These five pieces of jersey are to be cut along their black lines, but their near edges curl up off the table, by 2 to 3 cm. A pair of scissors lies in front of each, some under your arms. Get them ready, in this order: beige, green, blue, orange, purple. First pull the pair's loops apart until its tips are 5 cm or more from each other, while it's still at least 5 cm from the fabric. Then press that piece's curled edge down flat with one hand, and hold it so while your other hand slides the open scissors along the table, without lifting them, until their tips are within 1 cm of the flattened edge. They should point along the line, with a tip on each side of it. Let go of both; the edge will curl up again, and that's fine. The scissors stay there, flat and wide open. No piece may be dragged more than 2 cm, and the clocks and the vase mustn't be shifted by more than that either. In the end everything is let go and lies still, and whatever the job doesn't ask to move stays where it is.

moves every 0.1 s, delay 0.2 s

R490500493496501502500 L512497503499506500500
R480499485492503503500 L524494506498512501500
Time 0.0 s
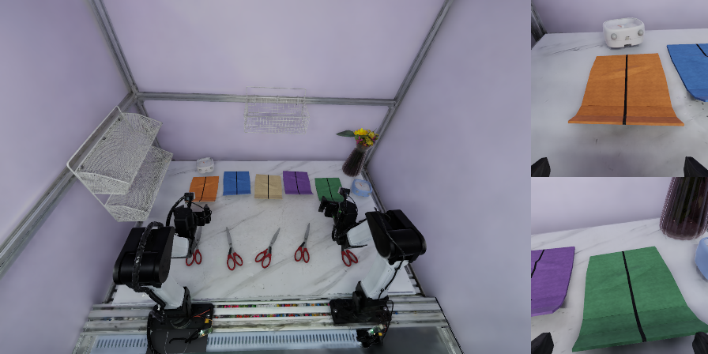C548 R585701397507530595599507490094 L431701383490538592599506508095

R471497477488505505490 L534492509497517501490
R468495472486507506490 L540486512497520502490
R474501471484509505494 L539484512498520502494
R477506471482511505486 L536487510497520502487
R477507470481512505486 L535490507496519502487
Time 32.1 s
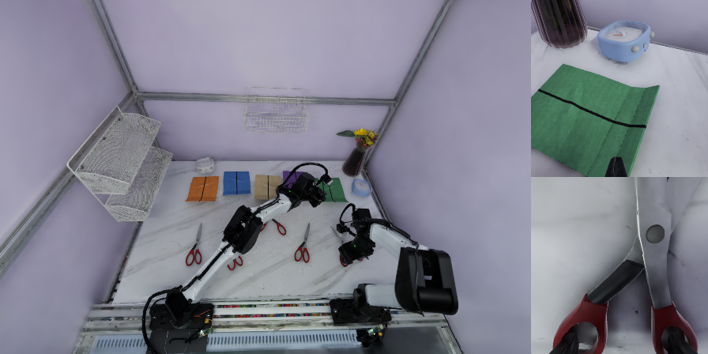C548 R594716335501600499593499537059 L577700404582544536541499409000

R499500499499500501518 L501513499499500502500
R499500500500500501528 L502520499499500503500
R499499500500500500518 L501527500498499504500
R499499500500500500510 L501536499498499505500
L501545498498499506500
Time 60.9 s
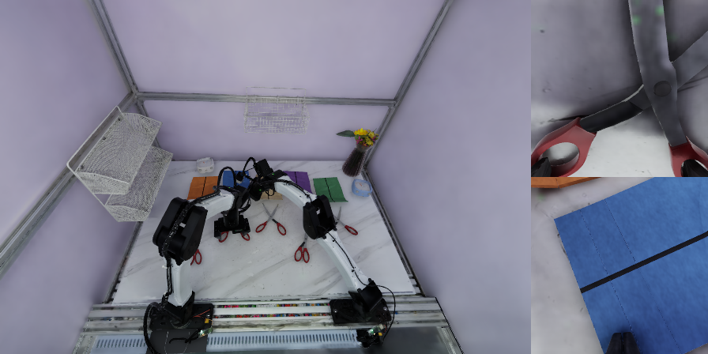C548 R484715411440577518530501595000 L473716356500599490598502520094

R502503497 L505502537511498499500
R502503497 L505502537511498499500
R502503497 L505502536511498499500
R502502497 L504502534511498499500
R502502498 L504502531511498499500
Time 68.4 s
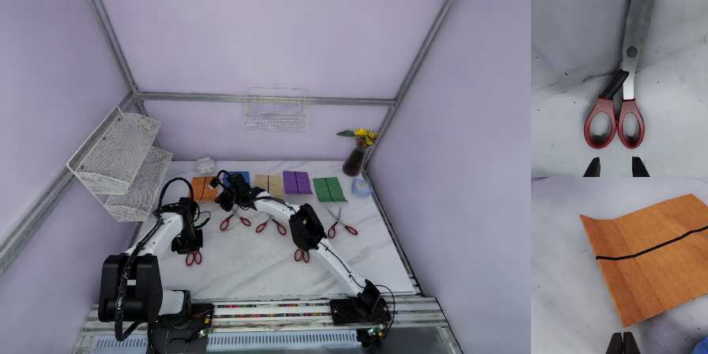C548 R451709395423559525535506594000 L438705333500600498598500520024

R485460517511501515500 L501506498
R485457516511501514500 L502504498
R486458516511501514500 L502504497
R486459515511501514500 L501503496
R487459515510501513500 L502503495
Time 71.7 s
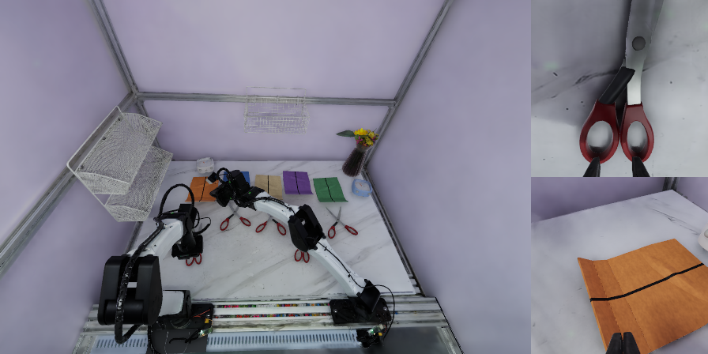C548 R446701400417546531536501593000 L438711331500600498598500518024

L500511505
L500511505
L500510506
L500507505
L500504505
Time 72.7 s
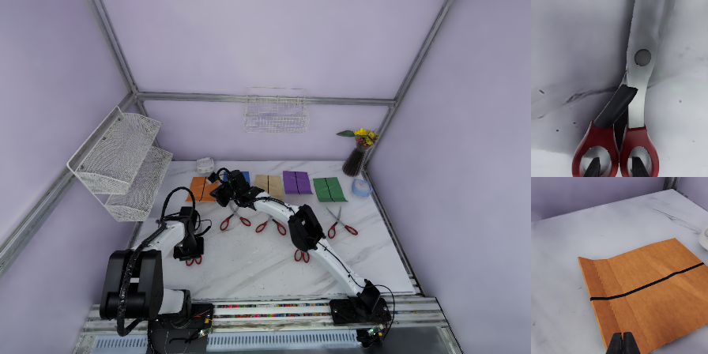C548 R446701399417546531535501593000 L438716332500600500598500519024

hold
hold
hold
hold
hold
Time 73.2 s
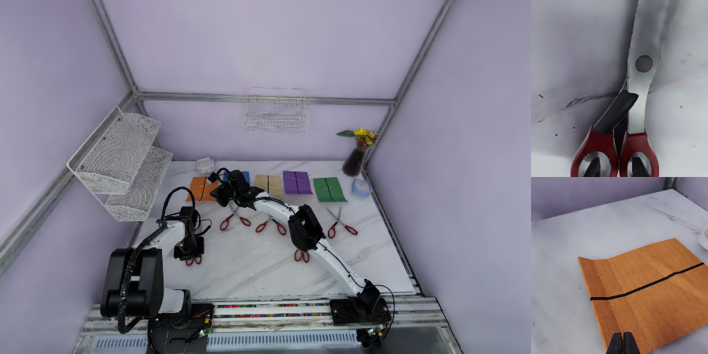C548 R446701399417546531535501593000 L438716332500600500598500520024

L500499500500500500517
L500499500500500500517
L500499500500500500510
hold
hold
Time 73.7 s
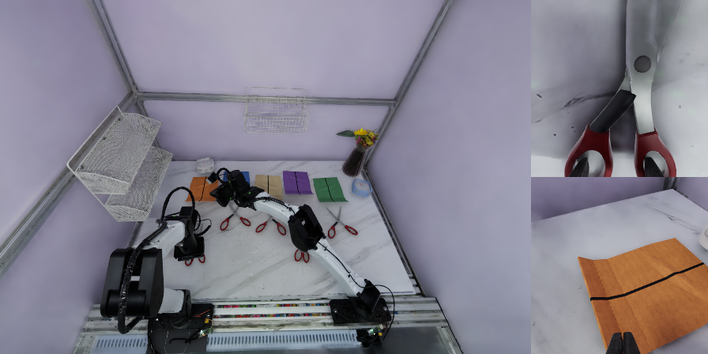C548 R446701399417546531535501593000 L438716332501600500598499520040

hold
L500500500500501500518
L500500500500501500518
L500500500500501500510
hold
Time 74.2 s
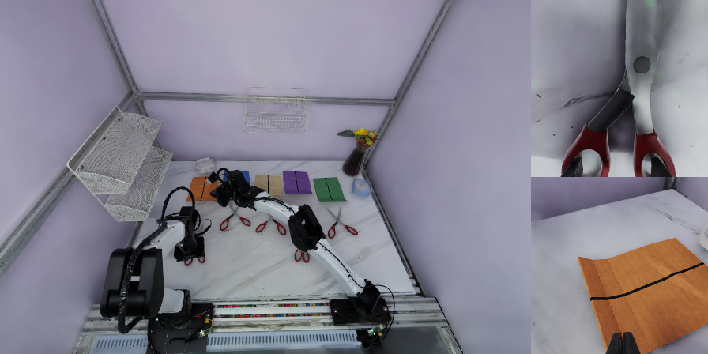C548 R446701399417546531535501593000 L438716332501600500598499520053

hold
hold
R499505499499500499500 L499500500500500501518
R498512498 L499500500500500501518
R497518498498500497500 L499500500500500501528
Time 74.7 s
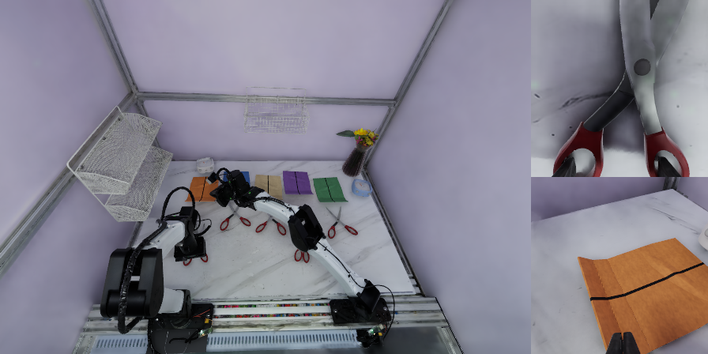C548 R446701399417546531535501593000 L438716332501600500598499520062

R497523499498500497500 L499500500500500501518
R497531498498500495500 L499500500500500500510
R498540496498500494500
R498546495497500494500
R498547494497501494500
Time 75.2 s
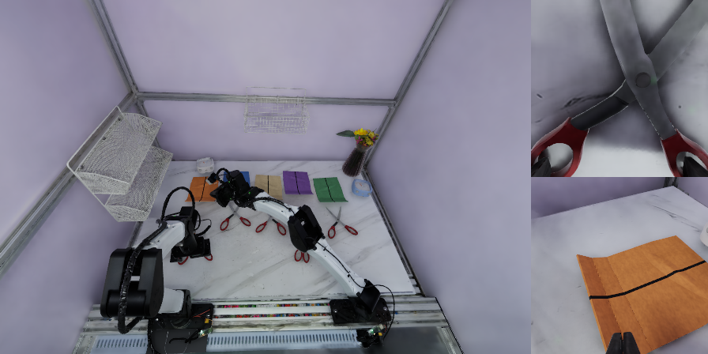C548 R446703400417547530535501594000 L438716332501600500598499520094

R498539496498501495500
R498530497499501496500
R499523498499501497500 L498499507
R499519499 L496499513500502500500
R499518499 L493498524
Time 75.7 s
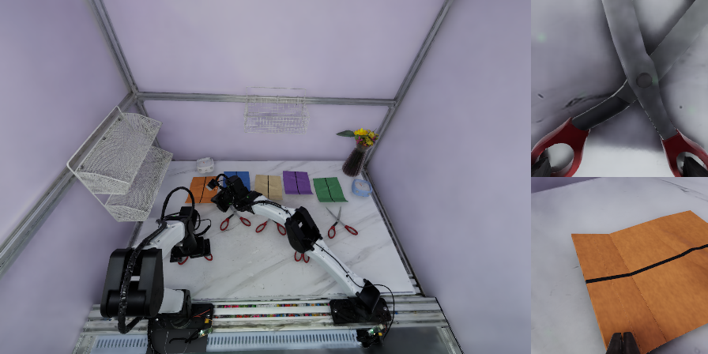C548 R446711398419551529535502594000 L438716332501600500598499520094

R499518499 L491498533501503500500
R499516499 L489498540503503500500
R499510500 L489499541504504500500
R499502501 L492499532505504501500
R499502500 L494499531505503501500
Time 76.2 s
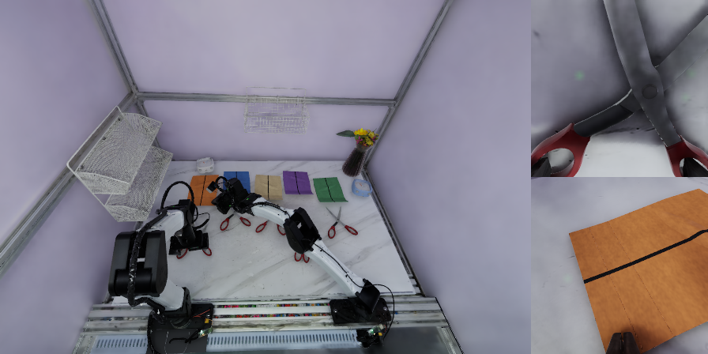C548 R446715398420553529535502593000 L435716339502600495598499518094

L495499529505502501500
L494499532505501501500
R501502499 L495500528505501501500
R501502499 L496500525505500501500
R501502499 L497500523505500501500
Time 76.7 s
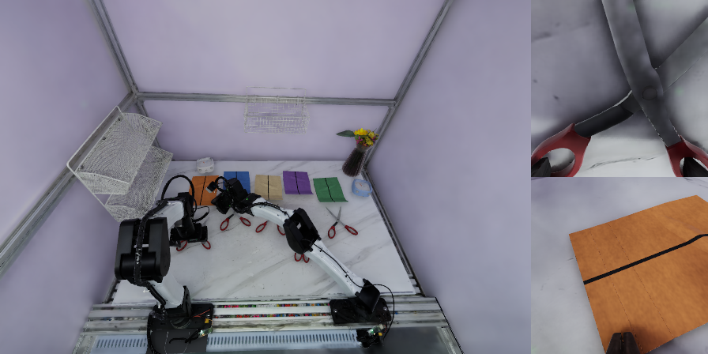C548 R445715398420552530536502593000 L433716347502600494599499515094

R501502499 L497500525506500501500
R501502499 L497500526506500501500
L498501526506500501500
R501502499 L498501526507500501500
L498501524507499501500
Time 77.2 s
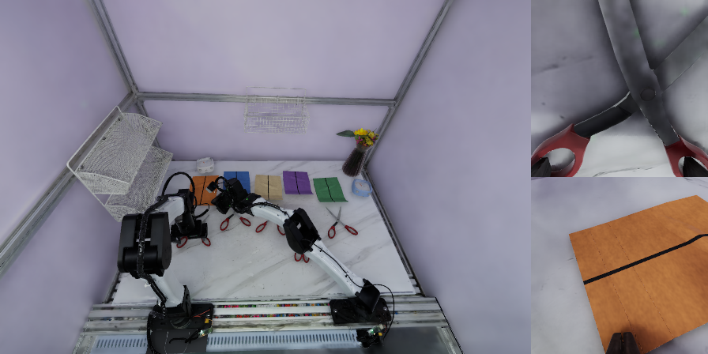C548 R445715398420552530536502593000 L432716350502600493599499514094

L498501523507499501500
R501502499 L498501522507499501500
R501502499 L498501521507499501500
R501502499 L499502520507499501500
R501501499 L499502520507499501500
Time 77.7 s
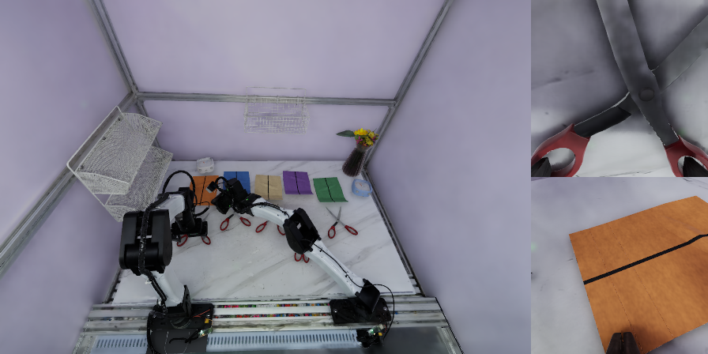C548 R445715398420552530536501593000 L432716351502600493599499514094

R501502499 L499501519507499501500
R501501499 L499501518507499501500
R501502499 L499501518507499501500
R501502499 L499502518507499501500
R501502499 L499502518507499501500
R501502499 L499502517507500501500
L499501517507500501500
R501502499 L499501517507500501500
L499501517507500501500
L499501517507500501500
L499501517507500501500
L499501517507500501500
L499501517507500501500
L499501517507500501500
L499501517507500501500
L499501517506500501500
L498501519506500501500
L497500521506500501500
L496500521506499501500
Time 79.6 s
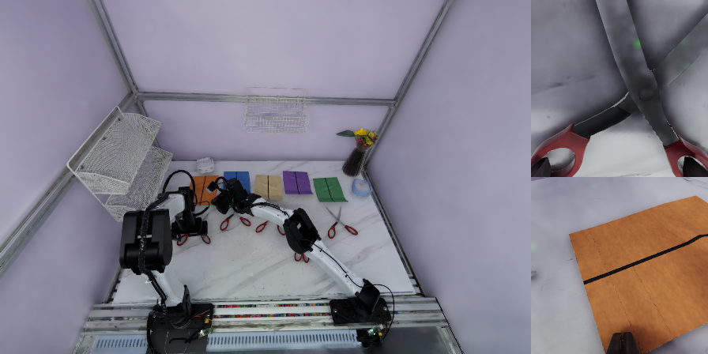C548 R445715398420552530536501593000 L432716352502600493599499514094

L495500519505499501500
L495500515504499500500
L495500512
L494500511
L496501507
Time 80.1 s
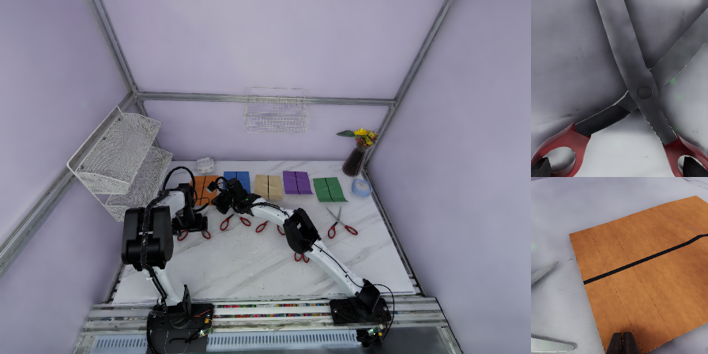C548 R445715398420552530536501593000 L431715358501600498599499514094

L497501505
L498501502
L498501502
L498501502
L498501502
L498501502
L498501502
L498501501
L498501501
L498501502
L498500503
L498500504
L499500505
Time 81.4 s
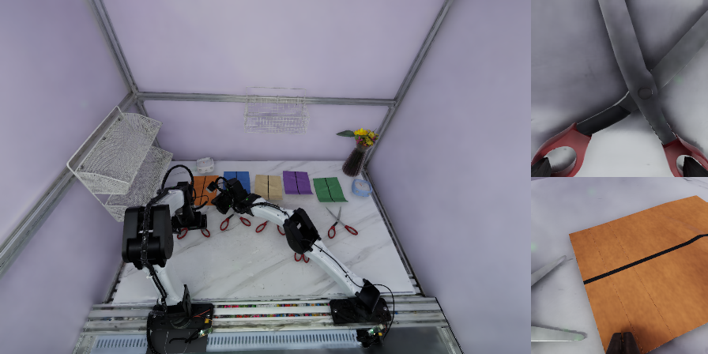C548 R445715398420552530536501593000 L430715360502600499599499515094

L499500503
L499500502
hold
hold
hold
